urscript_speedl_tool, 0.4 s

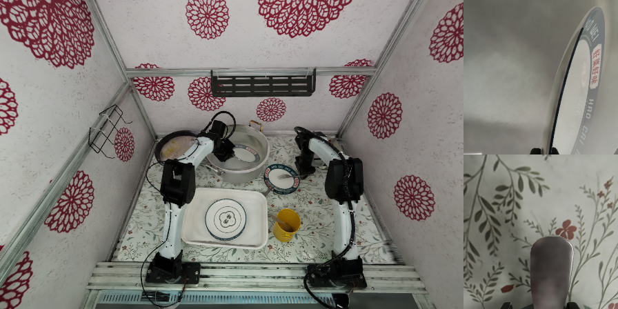R 341 822 553, 9 99 -6, 10 -7 -99, 33. L -14 754 635, 47 82 32, 66 -57 49, 4. Camera 857, -2 76 64, 100 2 0

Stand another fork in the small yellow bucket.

speedl(in_tool([0.000, 0.001, 0.001, -0.02, 0.00, 0.01]), a=5) # right
rq_move(163) # right
speedl(in_tool([0.000, 0.002, -0.001, 0.00, 0.00, 0.00]), a=5) # left
rq_move(255) # left
